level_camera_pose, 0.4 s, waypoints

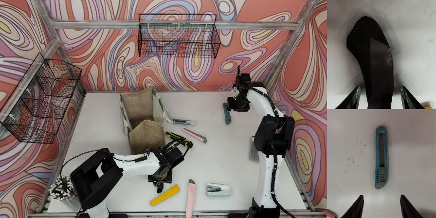R 376 788 637, 2 96 28, 100 0 -7, 55. L -14 874 306, 0 99 16, 100 1 -5, 58. Camera 888, 0 77 63, 100 0 0
R594697409502596528600500493055 L497719326500599516600501495058

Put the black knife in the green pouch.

R594698409502596529600500494056 L497719326500599516600501496054
